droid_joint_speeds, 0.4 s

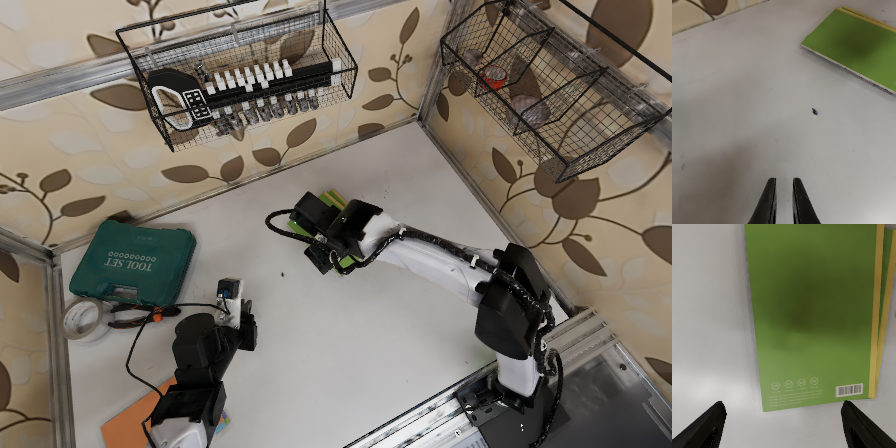R joints 30 121 101 -55 12 11, 420 -99 88, 30 -4 -95, 27 -95 13, 80. L joints -22 91 43 7 9 8, 377 129 88, 64 -42 -64, -55 -84 1, 12. Camera 170 16 766, 40 -19 -90, -43 -90 1

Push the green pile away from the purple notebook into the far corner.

[0.00, 0.00, 0.00, -0.01, 0.00, 0.00, 0.15, 0.00, 0.01, 0.00, 0.00, 0.00, 0.00, 0.88]
